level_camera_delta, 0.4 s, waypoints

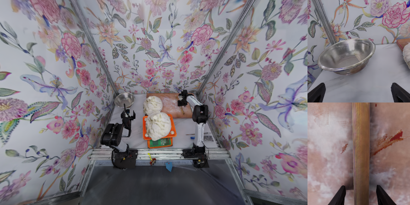R 326 852 647, -5 96 29, 99 1 14, 45. L -266 762 494, -17 9 98, 97 20 15, 93. Camera 893, 0 78 63, 100 0 0

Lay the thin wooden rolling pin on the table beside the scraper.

R501500500500500499455 L500500500
